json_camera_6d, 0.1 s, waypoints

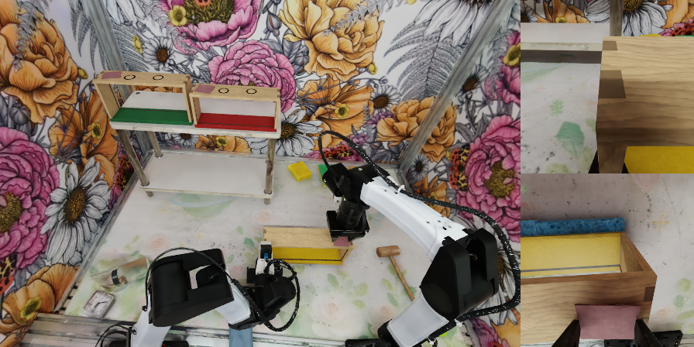R 236 186 736, 5 72 70, 100 -2 -5, 44. L 11 245 790, 0 -57 82, 100 4 3, 7. Camera 790, 4 -69 -72
{"right": {"position": [0.236, 0.186, 0.736], "rotation": [0.026, -0.697, 0.717, 0.998, -0.019, -0.054], "gripper": 0.044}, "left": {"position": [0.011, 0.245, 0.790], "rotation": [0.046, -0.820, -0.570, 0.999, 0.035, 0.031], "gripper": 0.007}}

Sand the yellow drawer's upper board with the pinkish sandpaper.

{"right": {"position": [0.202, 0.185, 0.744], "rotation": [0.014, -0.696, 0.718, 0.993, 0.093, 0.070], "gripper": 0.033}, "left": {"position": [-0.003, 0.267, 0.805], "rotation": [0.202, -0.836, -0.511, 0.979, 0.158, 0.130], "gripper": 0.000}}
